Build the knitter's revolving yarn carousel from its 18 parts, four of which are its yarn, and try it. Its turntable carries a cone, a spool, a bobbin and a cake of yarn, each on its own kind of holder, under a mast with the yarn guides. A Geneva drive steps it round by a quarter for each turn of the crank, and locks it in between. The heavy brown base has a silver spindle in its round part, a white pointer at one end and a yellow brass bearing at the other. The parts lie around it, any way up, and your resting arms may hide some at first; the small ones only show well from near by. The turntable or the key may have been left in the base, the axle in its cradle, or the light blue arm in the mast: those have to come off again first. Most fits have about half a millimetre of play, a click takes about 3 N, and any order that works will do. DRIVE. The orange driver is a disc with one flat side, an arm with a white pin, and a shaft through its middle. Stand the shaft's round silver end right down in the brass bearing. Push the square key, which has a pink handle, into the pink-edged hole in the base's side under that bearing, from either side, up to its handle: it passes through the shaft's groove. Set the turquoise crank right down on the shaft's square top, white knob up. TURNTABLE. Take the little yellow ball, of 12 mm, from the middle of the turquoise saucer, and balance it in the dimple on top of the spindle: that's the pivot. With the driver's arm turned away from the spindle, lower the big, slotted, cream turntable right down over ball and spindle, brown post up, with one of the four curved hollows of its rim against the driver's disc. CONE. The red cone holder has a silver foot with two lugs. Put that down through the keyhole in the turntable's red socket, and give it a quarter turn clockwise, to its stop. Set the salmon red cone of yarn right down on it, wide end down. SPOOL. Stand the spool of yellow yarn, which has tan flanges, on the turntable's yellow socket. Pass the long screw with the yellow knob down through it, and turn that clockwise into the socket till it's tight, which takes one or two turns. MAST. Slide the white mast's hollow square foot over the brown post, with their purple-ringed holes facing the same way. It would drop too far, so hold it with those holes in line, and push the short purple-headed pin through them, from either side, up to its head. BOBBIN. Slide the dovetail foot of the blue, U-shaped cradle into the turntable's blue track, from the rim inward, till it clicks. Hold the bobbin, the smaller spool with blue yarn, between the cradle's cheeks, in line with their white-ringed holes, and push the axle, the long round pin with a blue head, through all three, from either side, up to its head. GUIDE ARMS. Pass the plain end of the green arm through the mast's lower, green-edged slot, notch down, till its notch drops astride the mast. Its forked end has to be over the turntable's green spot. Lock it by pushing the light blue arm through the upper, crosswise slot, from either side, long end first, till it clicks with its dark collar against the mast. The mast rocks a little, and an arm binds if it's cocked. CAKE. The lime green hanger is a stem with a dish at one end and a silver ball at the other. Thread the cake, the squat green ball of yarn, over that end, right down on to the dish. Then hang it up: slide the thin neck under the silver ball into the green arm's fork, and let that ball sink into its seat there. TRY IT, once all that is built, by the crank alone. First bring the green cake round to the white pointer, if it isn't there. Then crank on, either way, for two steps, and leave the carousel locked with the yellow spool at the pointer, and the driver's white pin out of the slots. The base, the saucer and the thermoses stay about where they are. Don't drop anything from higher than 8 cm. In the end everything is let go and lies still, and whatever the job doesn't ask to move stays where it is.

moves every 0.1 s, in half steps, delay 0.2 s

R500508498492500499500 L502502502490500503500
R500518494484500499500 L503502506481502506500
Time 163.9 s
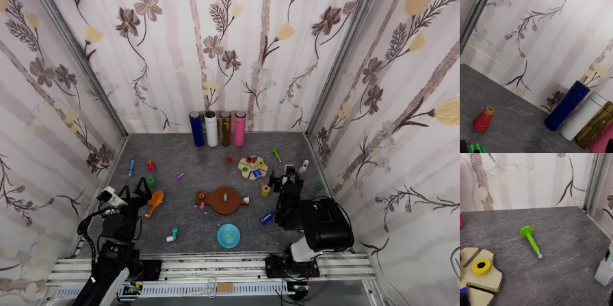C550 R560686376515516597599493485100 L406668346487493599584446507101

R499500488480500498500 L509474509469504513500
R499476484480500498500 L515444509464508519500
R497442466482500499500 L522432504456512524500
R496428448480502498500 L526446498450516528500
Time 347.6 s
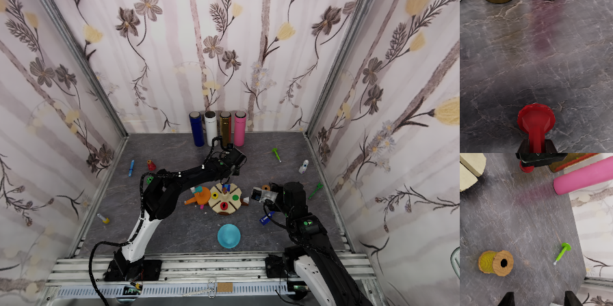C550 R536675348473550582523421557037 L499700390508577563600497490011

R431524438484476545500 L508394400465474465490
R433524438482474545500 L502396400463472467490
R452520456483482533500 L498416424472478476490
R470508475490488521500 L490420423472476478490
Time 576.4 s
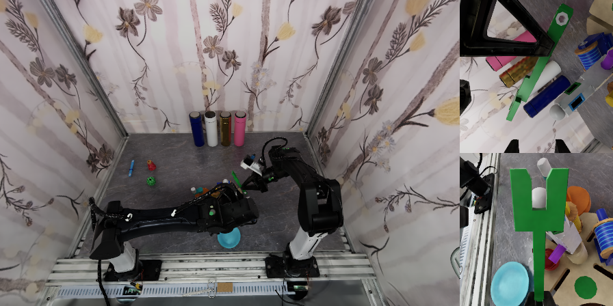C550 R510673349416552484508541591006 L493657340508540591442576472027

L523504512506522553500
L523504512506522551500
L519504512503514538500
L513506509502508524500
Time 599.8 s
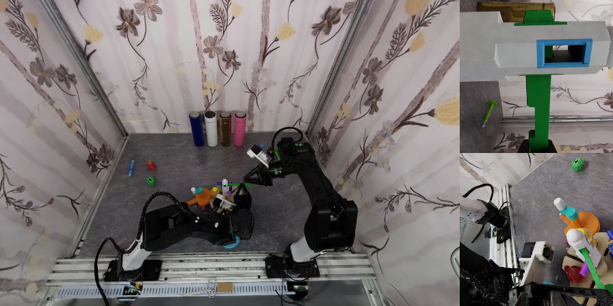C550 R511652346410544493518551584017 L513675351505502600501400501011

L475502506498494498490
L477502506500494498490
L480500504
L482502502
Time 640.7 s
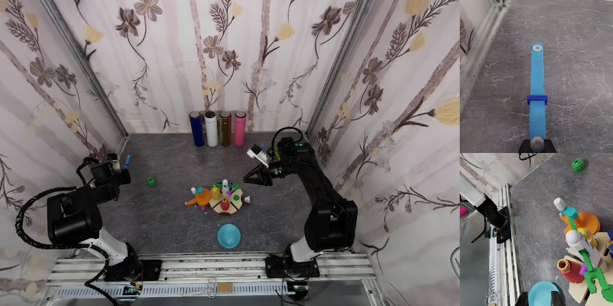C550 R511652346410544493519551584017 L370696380483557580598504519011

L600430476511492487490
L605466491511494483490
L591492494507492483490
L573498494507490483490
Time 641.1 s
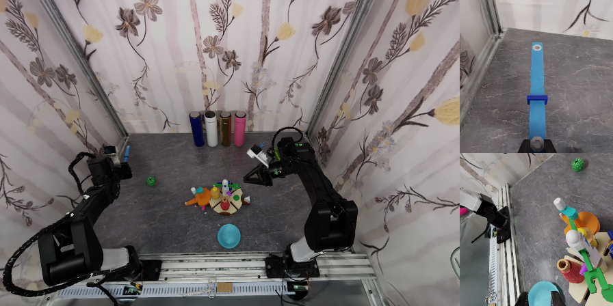C550 R511652346410544493519551584017 L383677377484550585598500518011

L543490496509490489490
L547478494515492489490
L555474493517492487490
L571472492519494486490
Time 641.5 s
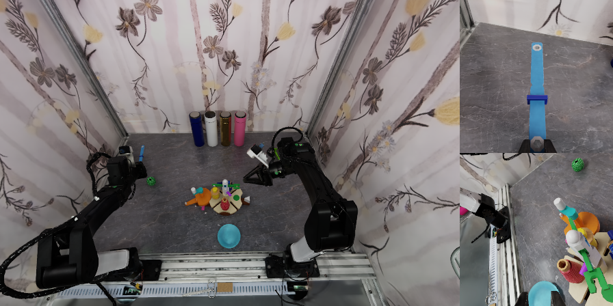C550 R511652346410544493519551584017 L397678377489550586598492517011

L555476493517496487490
L549474488517494485490
L549474484517494483490
L568472482520496480490
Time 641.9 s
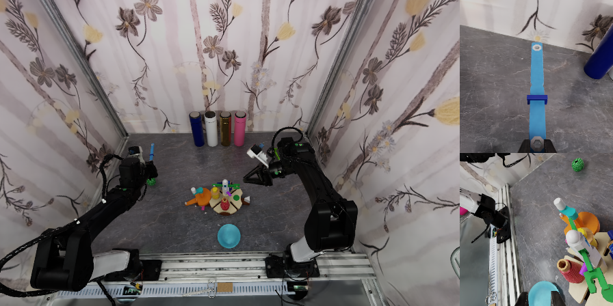C550 R511652346410544493519551584017 L409676377494545589598485515011

L551474484517496483490
L546474480516494481490
L548472474516494479490
L561470467518496475490
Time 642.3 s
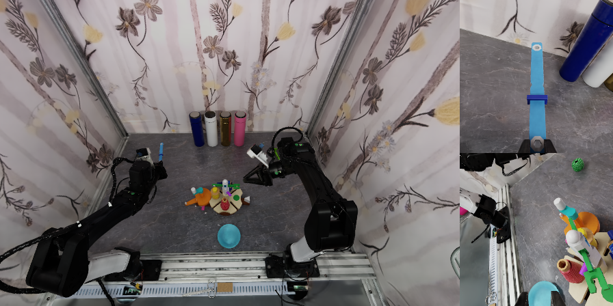C550 R511652346410544493519551584017 L421674376499540592596476511011

L549476472516498479490
L541476471514496477490
L541474465514496473490
L556472458514498471490
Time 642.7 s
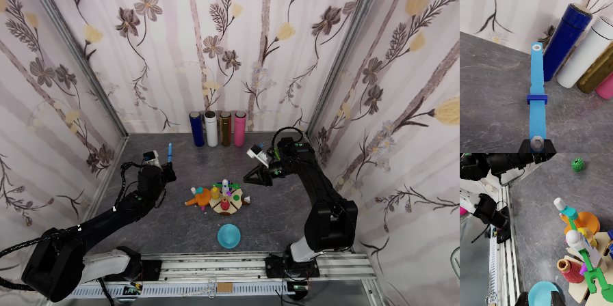C550 R511652346410544493519551584017 L433672372505534594594466507011

L541476465512498475490
L533476463512496473490
L534478457510496471490
L547478446511498467490
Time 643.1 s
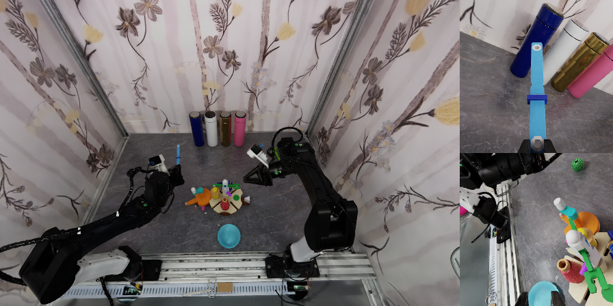C550 R511652346410544493519551584017 L444669367512529595589454502011

L534478459510498475490
L526480458508498473490
L524482452507498468490
L533482441507500464490
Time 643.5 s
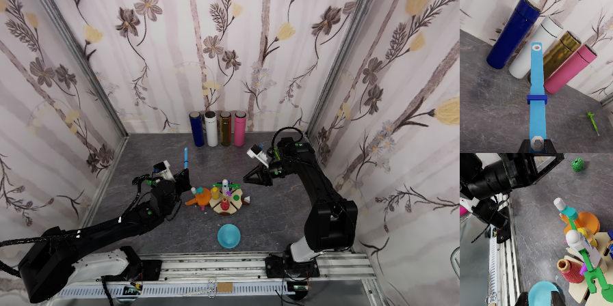C550 R511652346410544493519551584017 L454667360519523595582443497011

L540480433505504460490
L532480432505502458490
L521482442503500462490
L517482437501502460490
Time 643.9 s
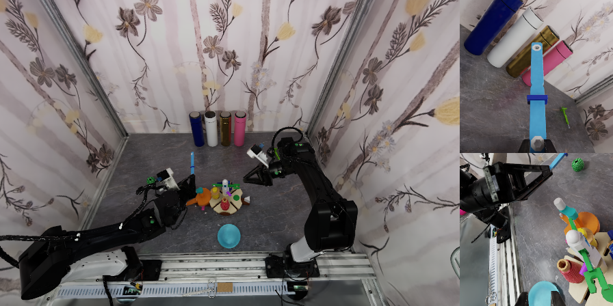C550 R511652346410544493519551584017 L463665351527517595571430492011

L515482435500502458490
L511486441499502464490
L507486438495504461490
L505488434494504457490
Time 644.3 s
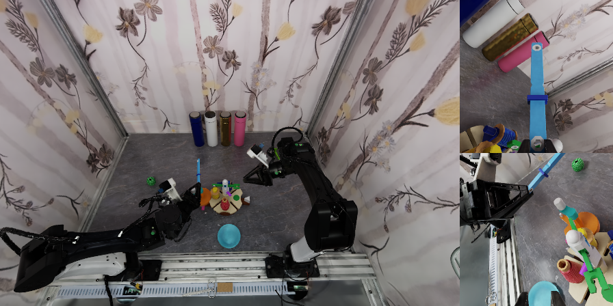C550 R511652346410544493519551584017 L470662339536511593556418488011

L498490448495502463490
L499492442491504461490
L495494437489506459490
L492498449491504467490
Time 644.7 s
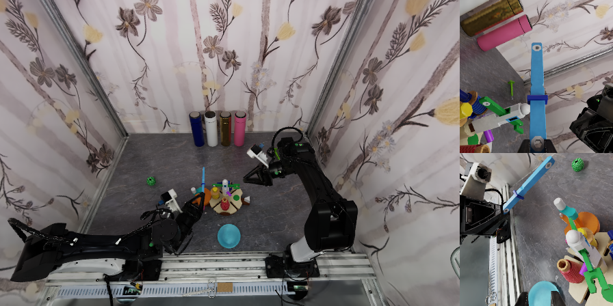C550 R511652346410544493519551584017 L474659328544506590539409487011

L491498445487506465490
L489498443485506461490
L500504432482510456490
L508512432478512454490
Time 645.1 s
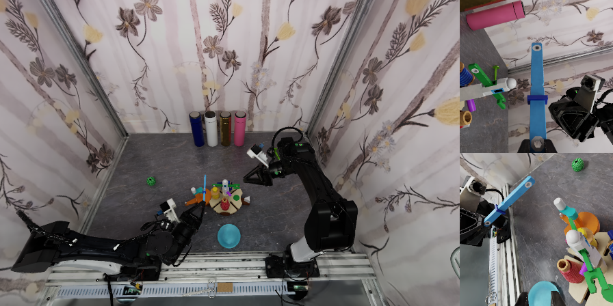C550 R511652346410544493519551584017 L476657318550502587520403490011

L525530464485508469490
L541548489491506483490
L549554508497504494490
L533532509499504494490
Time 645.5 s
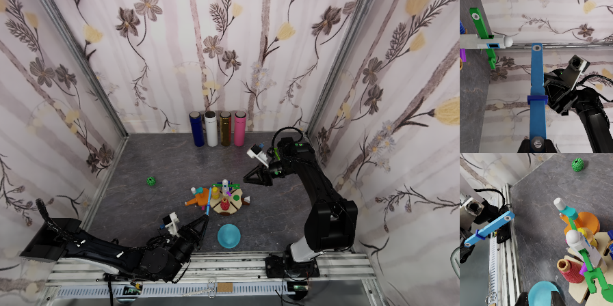C550 R511652346410544493519551584017 L480659307557499582501400498011

L525516518499504492490
L520508524499504492490
L522516530
L520518524
